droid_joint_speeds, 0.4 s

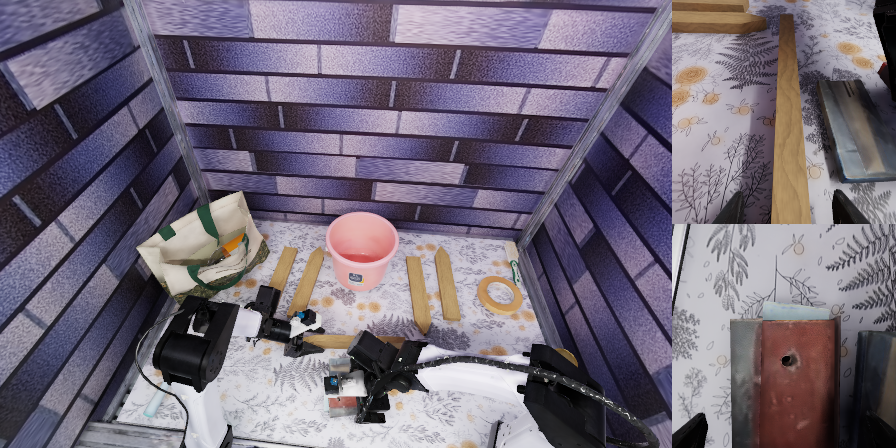R joints 60 89 49 -29 -14 -34, 130 -2 44, -3 41 -91, 100 9 1, 92. L joints -13 108 44 -5 63 65, 277 89 33, -3 -90 -43, -100 2 1, 54. Camera -115 51 885, 70 -1 -71, -1 -100 1

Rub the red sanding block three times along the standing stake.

[-0.01, 0.01, 0.01, -0.01, -0.01, 0.00, 0.00, 0.00, -0.01, 0.00, 0.01, 0.00, 0.00, 0.44]
